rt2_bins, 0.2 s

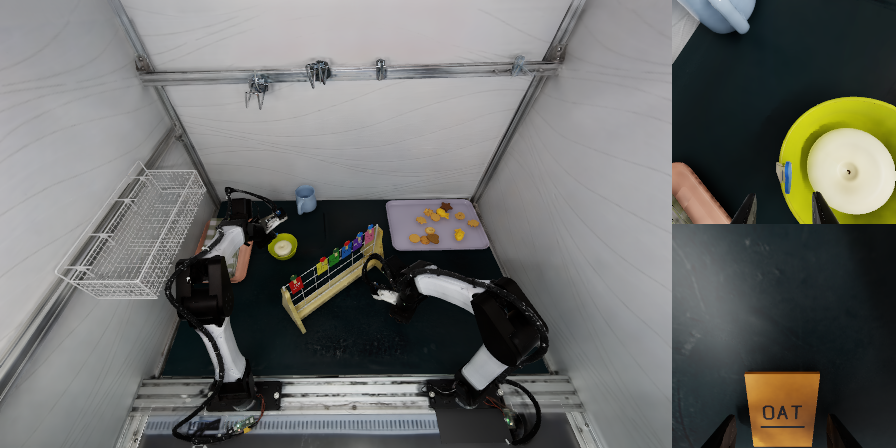R 224 -165 19, -1 -1 -100, 86 -52 0, 49. L 498 284 107, 56 -27 -78, -74 -60 -32, 30. Camera -121 33 895, 64 1 -77, -1 -100 -2

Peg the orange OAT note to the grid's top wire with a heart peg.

0 128 128 128 128 128 128 121 132 126 123 129 128 128 175
